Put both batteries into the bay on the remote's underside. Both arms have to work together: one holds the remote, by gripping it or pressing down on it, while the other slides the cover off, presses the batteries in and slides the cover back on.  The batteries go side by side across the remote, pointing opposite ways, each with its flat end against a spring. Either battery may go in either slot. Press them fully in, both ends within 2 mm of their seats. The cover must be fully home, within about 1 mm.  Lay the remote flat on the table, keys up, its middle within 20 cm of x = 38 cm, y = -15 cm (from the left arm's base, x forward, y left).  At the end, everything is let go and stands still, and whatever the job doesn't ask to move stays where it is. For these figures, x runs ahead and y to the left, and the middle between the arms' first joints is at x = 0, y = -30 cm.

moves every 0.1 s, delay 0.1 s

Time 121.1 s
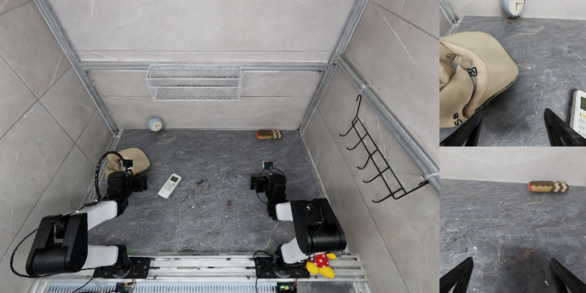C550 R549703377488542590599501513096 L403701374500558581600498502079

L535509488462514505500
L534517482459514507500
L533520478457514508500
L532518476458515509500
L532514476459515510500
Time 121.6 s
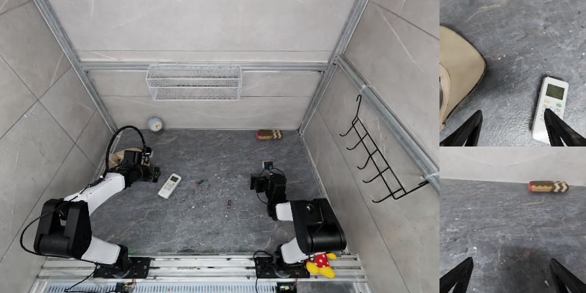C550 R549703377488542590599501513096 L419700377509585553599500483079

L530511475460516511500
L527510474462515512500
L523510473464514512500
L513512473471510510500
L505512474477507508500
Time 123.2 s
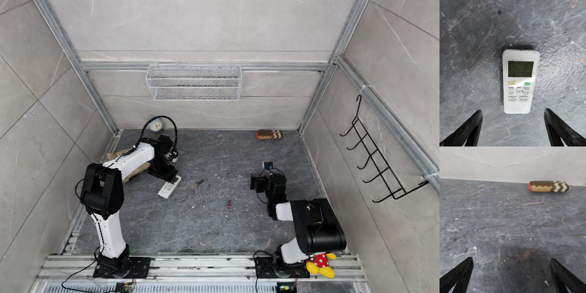C550 R549703377488542590599501513096 L434706370500600499591500460078

L499500499
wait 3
L502502500
L503505499
L505511498501501500500
L506517497501502500500
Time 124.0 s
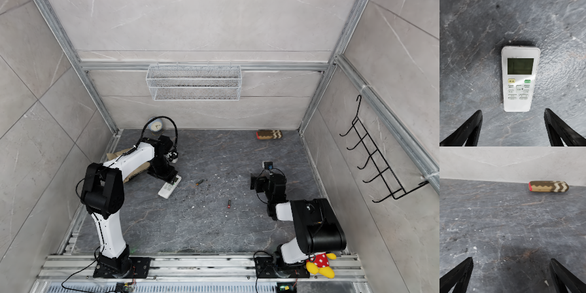C550 R549703377488542590599501513096 L434706370499600498591500459078

L506525495
L504529495
L502531498
L502530500
L501526501
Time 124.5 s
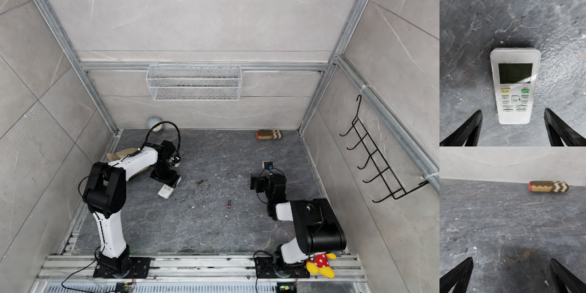C550 R549703377488542590599501513096 L435713368499600497590500457078

L501522500
L501517500
L501513499
L501510498
L500508497
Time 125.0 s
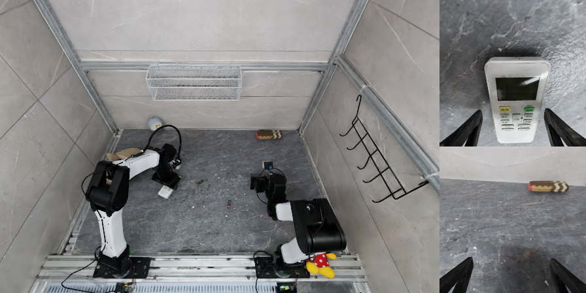C550 R549703377488542590599501513096 L436719369499600498590500457078

L500507496
L500507495
L500506495
L500504498
hold
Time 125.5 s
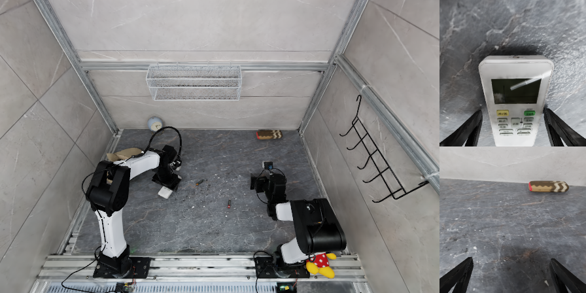C550 R549703377488542590599501513096 L436720368499600498590500457078

hold
hold
hold
hold
L499500499500500500467
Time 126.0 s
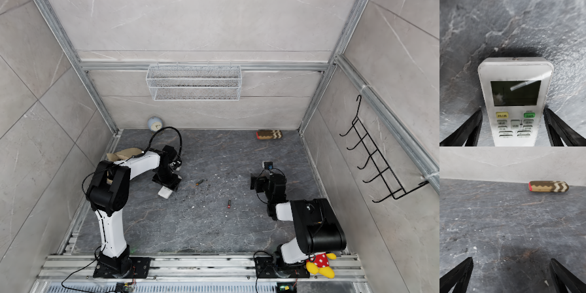C550 R549703377488542590599501513096 L436721369499600499590500457078

L500500499499500500467
L500500499500500500481
L499499500500500500492
L500499500500500500492
L500499500500500500492
L500499499
hold
R500496500
R500492500
R493483496501499507500 L500495500
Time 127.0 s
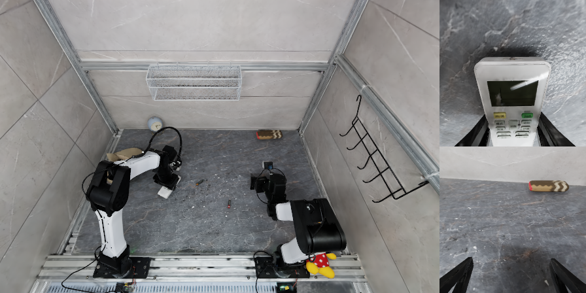C550 R549704377488543590599501513096 L436721368500600498590500457053

R487473493503499514500 L500491499
R474468485504497527500 L500478499
R462472477502494538500 L500465500
R453481469497491545500 L502449502502502499490
R450480469495489550500 L505438505505503497490
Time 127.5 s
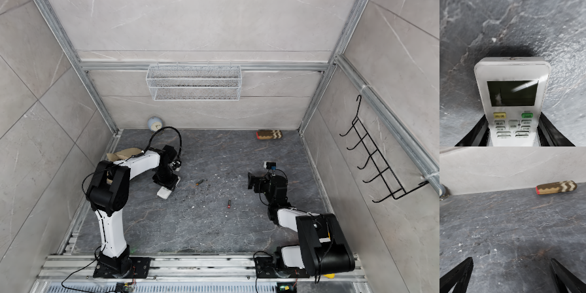C550 R543696372477537590596523515096 L435718367498600495590499457053

R449473470495488552500 L511439505512510492490
R449468471494488553500 L516447502516516489490
R449465470491486552500 L523460501520524486490
R450463470489484551500 L529472502524529484490
R451462469486483549500 L534478507528532483490
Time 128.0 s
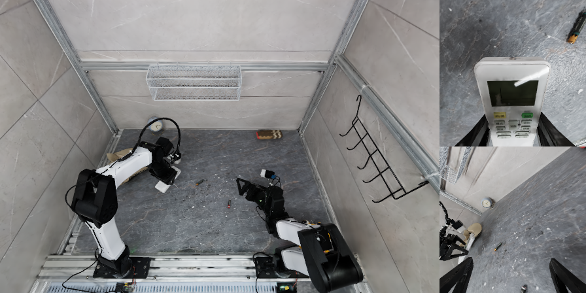C550 R525693360448526581564575517096 L438703367507599508584499445053

R451464467483481547500 L537476512532533482490
R452466469482481543500 L540470518537534482490
R455468472481481539500 L542466521540535482490
R462474482485485529500 L543463522543536483490
R468477492490489522500 L544461523544536484490
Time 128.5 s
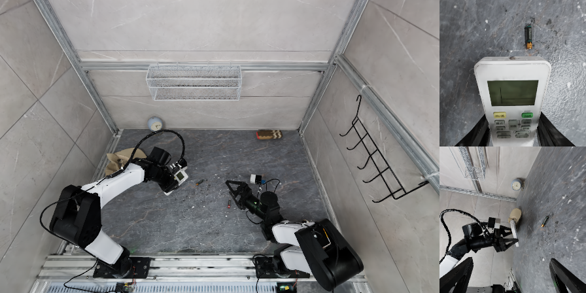C550 R507685349424511564517598503096 L447702364529592527558506419053

R478477500497494515500 L544459523547535485490
R484476505502497510500 L545455522549535486490
R491474506506499508500 L545452521551534487490
R494477505506499506500 L545447520553534487490
R496481504506499504500 L544444519556533488490
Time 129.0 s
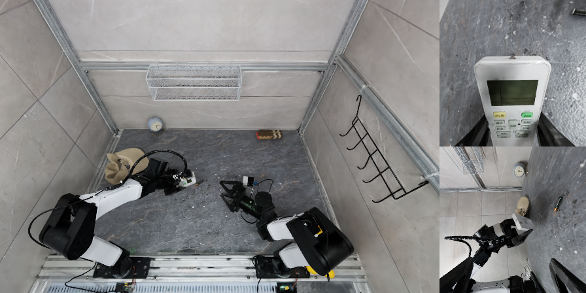C550 R501684348419507558505600494096 L458701365552573544527534410053

R496482503505499504500 L544442517558532488490
R496482504506499504500 L544442515559531489490
R496482504506500503500 L543444513560530490490
R497485503505500503500 L541446510561528491490
R498491501503500502500 L539444507562527491490
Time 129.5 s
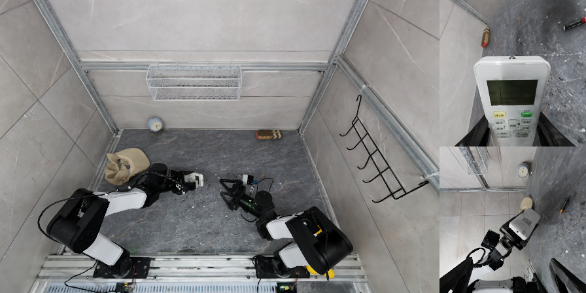C550 R500682349418504558502600496096 L470696368574544551502574433053

R499495499 L536443505560524491490
R499497499 L532442502558521491490
L525445500548516491490
L519448499539512491490
L513452500530508492490
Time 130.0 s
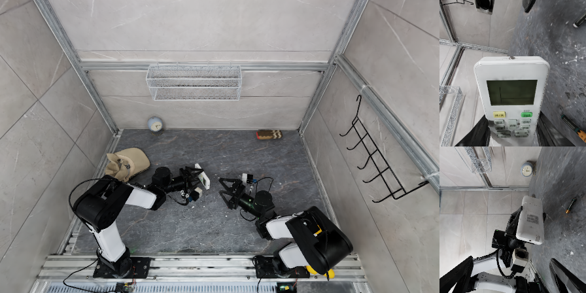C550 R499680349418502557501600498096 L480692370587518546493597475053

L509456501523506493490
L508462501518505493490
L507466502515504494490
L507467502514503494490
L505472502512503494490
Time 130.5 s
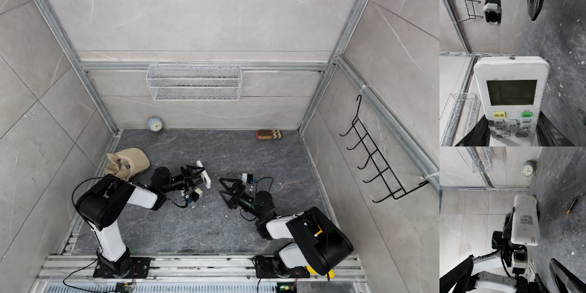C550 R499680349418501557501600499096 L481686369589510544495599489053

L503480500509502496490
L501487500505501497490
L500494501
L500497501
hold
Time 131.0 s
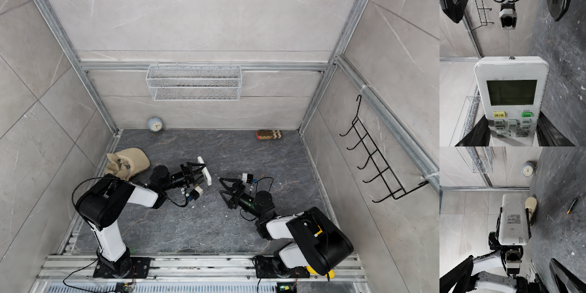C550 R499679349418501557501600499096 L483680370591502542499600499053

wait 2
R498502502
R495502504
R488502510
R482504514500501499500
R479505518
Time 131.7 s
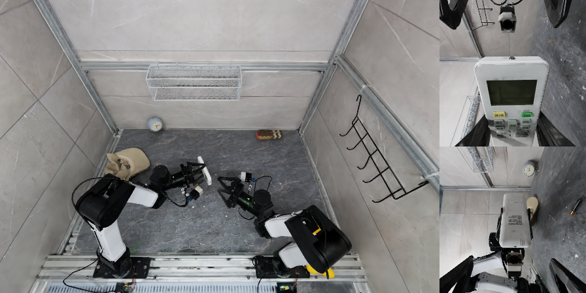C550 R497679350418501557500600499096 L483680370591501542499600499053

R479504518501503500500
R482502518502503500500
R483501517502503501500
R489500513502503501475
R493501509502502501475
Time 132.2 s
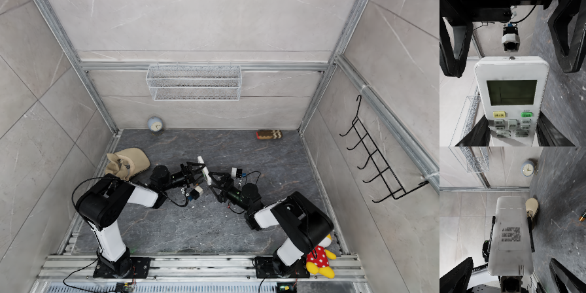C550 R488680356418502558501600498090 L483680370591501542499600498053

R497502505502502500487
R499502503
R499501502
R500501502
R500502501
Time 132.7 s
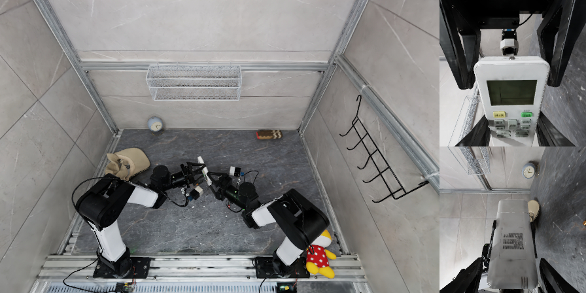C550 R487680358419501559501600499071 L483680370591502542499600498053

R500502501
R500502501
hold
hold
hold
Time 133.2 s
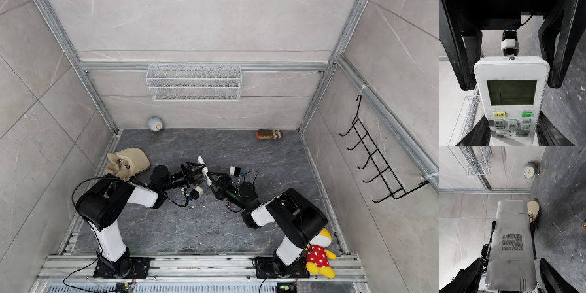C550 R487680358419501559501600500071 L483681370591502542499600498053

hold
hold
hold
R500501500499500500469
R500501500499500500469
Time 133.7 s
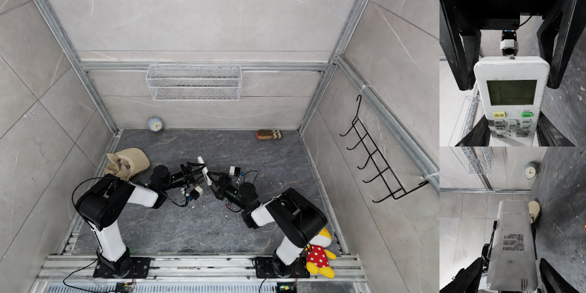C550 R487680358419500559501600501064 L483680370591502542499600498053

R500501500499500500483
R500500500499500500488
R500500500499500500488
R500500500499500500488
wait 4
L500501500500500500540
L500500500500500500540
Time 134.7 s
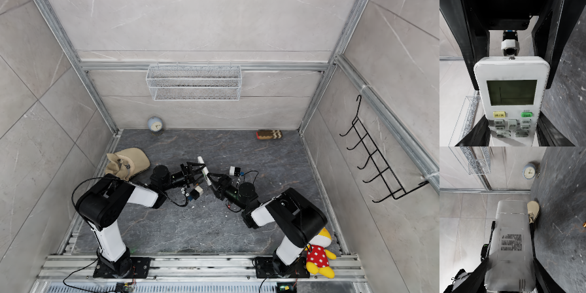C550 R487681358420501559501600500053 L483680370591502542499600498059

L500500500500500500528
R500495500
R500494500502500502490
R500494500503500502490
R500493500503500502490
R500494500503500502490
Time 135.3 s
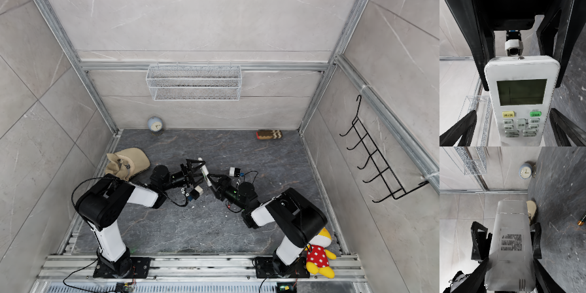C550 R487682358420503559502600497053 L483680370591502542499600498093

R500495500
R500497500 L495501498
L490501496
L478501490
R500503500 L467503484
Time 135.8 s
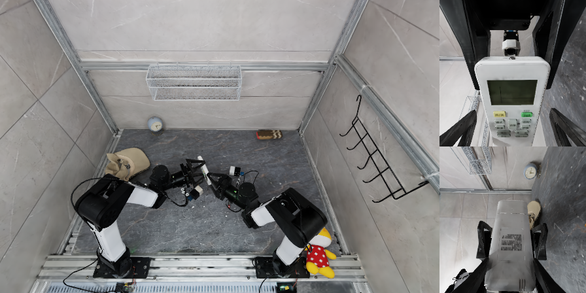C550 R487680358420500559500600501053 L482679369591501542499600498093

R500509499502500494490 L464505480494500500500
R500515497505500490490 L468504480488500498500
R500529494513500478490 L481505482474500495500
R500543491518500468490 L489510485460498493500
R501557487523498458490 L495517489447495492500
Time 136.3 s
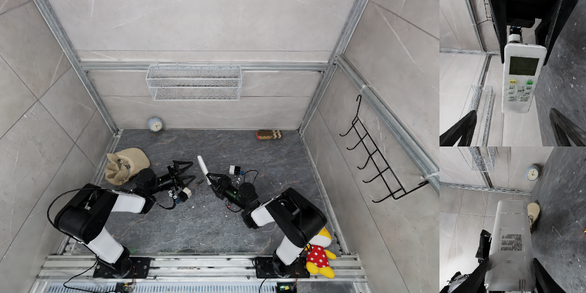C550 R486680358420500559508599510053 L471675365589501546504599490093

R504567485525497451490 L496524491439493492500
R505565479527495449490 L497528494435489492500
R506560474527492448490 L499526495434487492500
R507551466528490448490 L499524495435484493500
R509543462528488448490 L497523495436482493500
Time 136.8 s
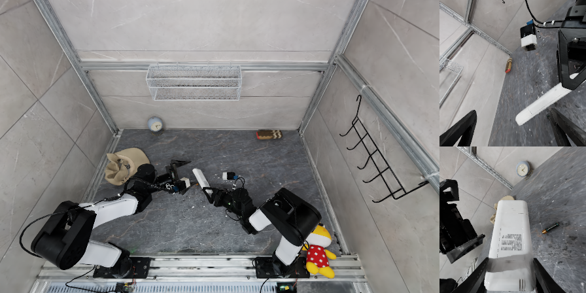C550 R485696352422521558552574543053 L470675362586520547518574435093

R510533459529486450490 L496524494437480494500
R512532460529485450490 L495525493438479495500
R515541466524487454490 L495524492440477497500
R518550472519489458490 L495521491442475498500
R519554482512494469490 L495521489443473499500
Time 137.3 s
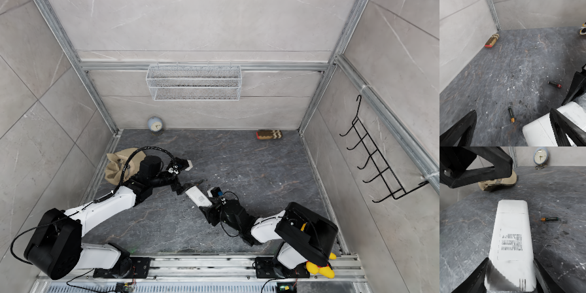C550 R483702337426538555565521573053 L471677362578544544542516411093

R518553489506497478490 L494523489444471500500
R515545494502500486490 L493531487445469502479
R510530497502500493490 L493539486445468504479
R506516498502500497490 L493544484447466506487
R507514496500500498490 L493545484450464507500
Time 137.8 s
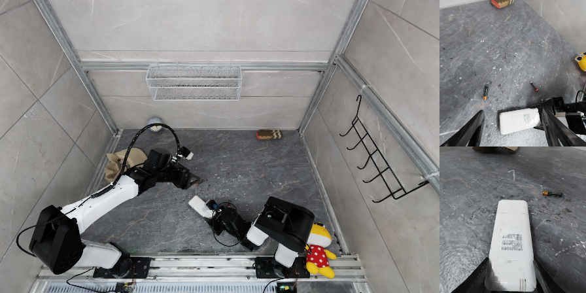C550 R486718334434551555564500577053 L471679359566566536569467435073

R509514494498500496490 L492543483453462509500
R511516493497500495490 L492541483456461511500
R511516493497500494490 L491539484459459513500
R511516493497500494490 L490539484461458515500
R511516493497500494490 L489539483465457517500
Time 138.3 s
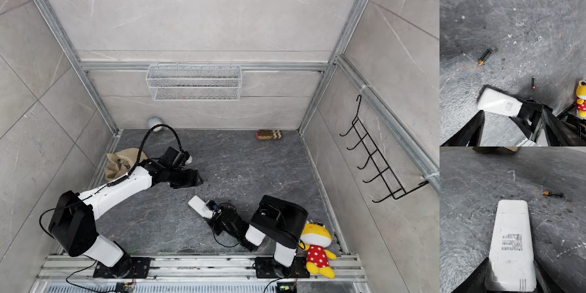C550 R486719334433550556564500577053 L472689356547585523588454492073

R511515493497500495490 L488540481467457519500
R511515493497500495490 L487539480470457521500
R511514493497500495490 L485538480472456522500
R511514493497500495490 L484538481476457524500
R510514494497500495490 L482537480479459525500
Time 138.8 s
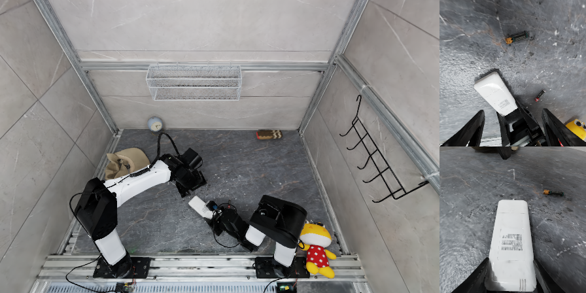C550 R486719334433550556564499577053 L474698353524596510584474548073

R509513494496500495490 L482537481484468522500
R508513495496501495490 L480536482487475519500
R507513495496501495490 L480532484490484515500
R507513495496500495490 L482528487491490512500
R507513495496500495490 L483524487492495510500
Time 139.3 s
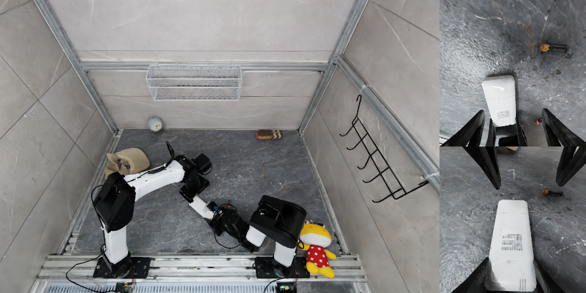C550 R487719334433549556564499577053 L474706351508600505566491575073

R507512495496500495490 L484521487492498509500
R507512496496500495490 L484520487492499508500
R507512496496500495490 L484520486492500509500
R507512496497500495490 L484520486492500509500
R506510496497500496490 L484520486492500509500
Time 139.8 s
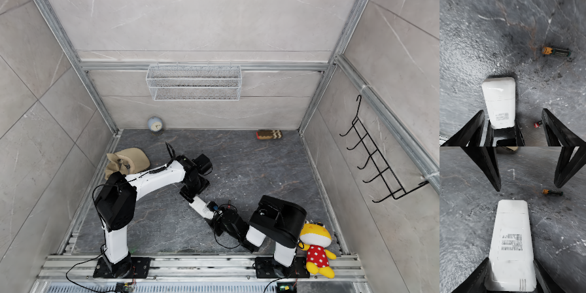C550 R487719334434550556564499577053 L474707351507600505564492576073

R505510496497500496490 L485518486493500508500
R506510496497500496490 L488512489494500506500
R505510496497500496490 L492504493497500504500
R505510497497500496490 L497500497
R505510497497500497490 L499499499
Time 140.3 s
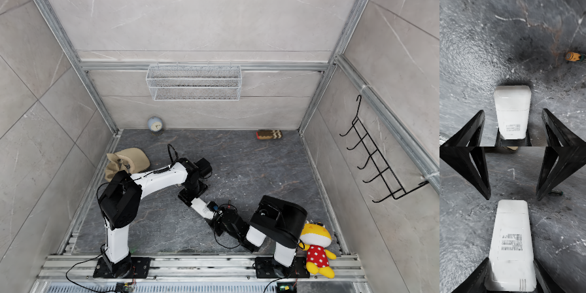C550 R487719334434550556564499577053 L470712348500600499564501577073

R505510497497500497490
R505509496497500497490
R504510495497500497490
R504509496498500497490
R505509496497500497490
R505510497497500497490
R505510497497500497490
R504509496497500497490
R504509496497500497490
R504509496497500497490 L501502501
R505510496497500497490 L501504501
R504509496497500497490 L502511501
R505509496497500497490 L503518501501499500500
R505509496497500497490 L503522500
R505509497497500497490 L503522501
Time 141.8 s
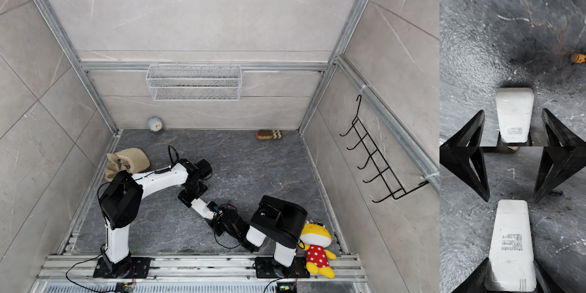C550 R487719334434550556564499577053 L470714347499600498564502577073

R504509496497500497490 L503516502
R504510496497500497490 L502511503
R504509496497500497490 L501507503
R505509497497500497490 L501506502
R505509497497500497490 L500505501
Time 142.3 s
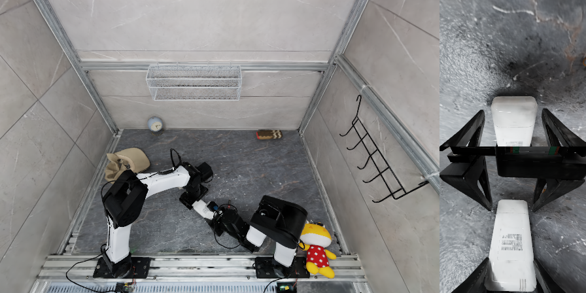C550 R487719334434550556564499577053 L470718347499600499564502577073

R504509496497500497490 L500505501
R504510496497500497490 L499505500
R504509496498500497490 L499504500
R504509496497500497490 L499503500
R504509496497500497490
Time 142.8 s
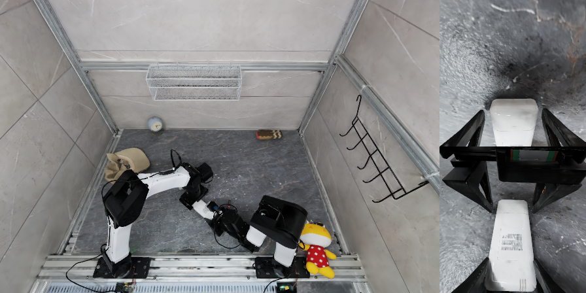C550 R487719334434550556564499577053 L470719347499600499564502577073

R505509497497500497490
R505509497497500497490
R504509497497500497490
R504509496498500497490
R504509496498500497490
R504509496497500497490 L500500500500500500475
R505509497497500497490 L500500500500500500474
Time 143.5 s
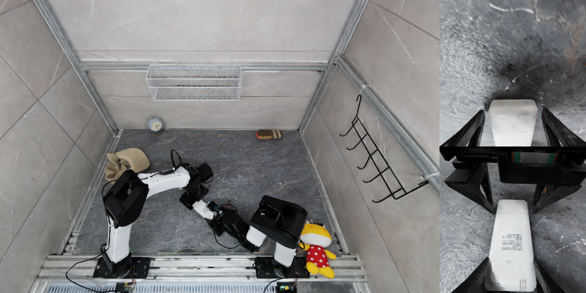C550 R487719334434550556564499577053 L471719347499600499564501577067

R505509497497500497490 L500500500500500500485
R504509497497500497490 L500500500500500500495
R504509496498500497490 L500500499500500500495
R504509496498500497490 L500500499500500500495
R504509496497500497490 L500500499500500500505
R505509497497500497490
R505509497498500497490
R504509497498500497490
R504509496498500497490 L498500501
R504509497497500497490 L497500502501500501500
R505509497497500497490 L495500503502500502500
R504509497498500497490 L493500505503501504500
R504509496498500497490 L491499507505500505500
R504509496498500497490 L488499509506501507500
R504509497498500497490 L487499510506500507500
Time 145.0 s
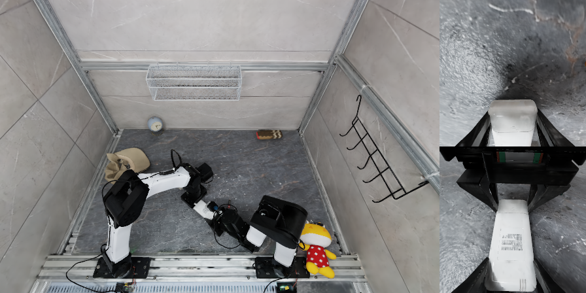C550 R487719334434550556564499577053 L471719348498600500564501577053

R504509497498500497490 L487499510506500507500
R505509497497500497490 L488499510505500506500
R505509497497500497490 L488499509505500506500
R504509497497500497490 L488499510505500506500
R504509496498500497490 L488499510505500506500
R504509496498500497490 L488499510505500506500
R504509496497500497490 L489499510505500505500
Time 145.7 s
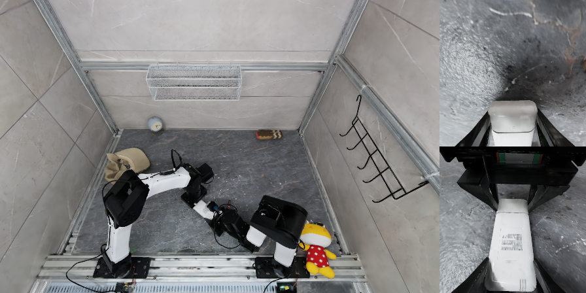C550 R487719334434550556564499577053 L470719348497600501564501577053

R504509497497500497490 L490499509504500505500
R504509497497500497490 L495499504
R504509497497500497490 L498500502
R504509496497500497490
R504509496497500497490 L503500498
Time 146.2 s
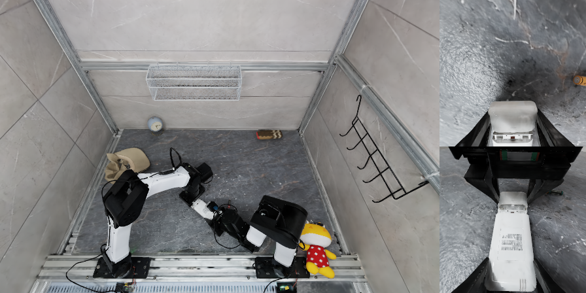C550 R487719334434550556564499577053 L467719351491599507563501577053

R504509496497500497490 L504500498
R504509497497500497490 L504500498
R504509497497500497490 L504500498
R504509496497500497490 L504500498
R504509496497500497490 L503500498
R504509496497500497490 L503500498
R504509497497500497490 L503500498
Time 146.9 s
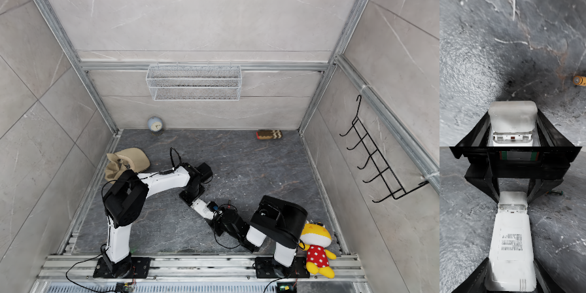C550 R487719334434550556564499577053 L467719351491599506564501577053

R504509497497500497490 L501500500
R504509496497500497490 L499499502499500498500
R504509496497500497490 L495499506498500497500
R504509496497500497490 L491498509498500496500
R504509497497500497490 L488493511498500496500
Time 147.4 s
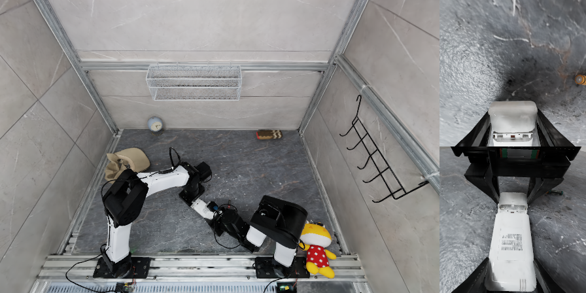C550 R487719334434550556564499577053 L467719351494600503564501577053

R504509497497500497490 L488488512499500497500
R504509496497500497490 L483484515499501498500
R504509496497500497490 L478480520
R504509496497500497490 L474489523501502498500
R504509497497500497490 L473499522501503499500
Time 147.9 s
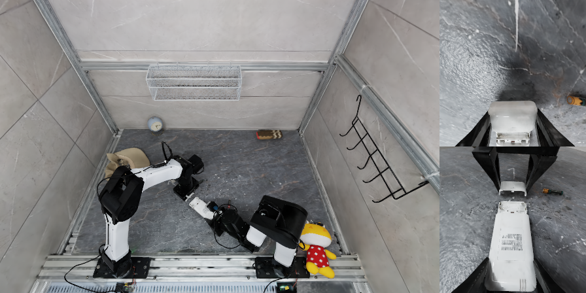C550 R487719334434550556564499577053 L460717356497600499562503578053

R504509497497500497490 L483507514501503499500
R504509496497500497490 L492512507501503500500
R504509496497500497490 L498512503501503500500
R504509496497500497490 L500509501
R504509497497500497490 L500504501
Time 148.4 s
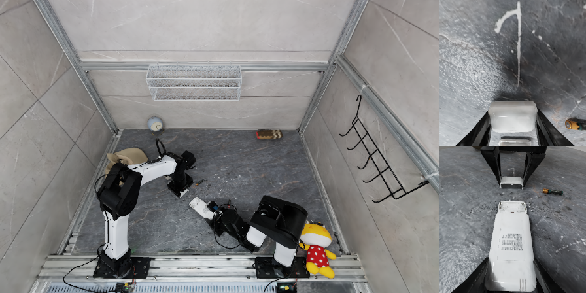C550 R487719334434550556564499577053 L454720361498600497563504577053

R504509497497500497490
R504509496497500497490
R504509496497500497490
R504509496497500497490
R504509497497500497490
R504509497497500497490
R504509496497500497490
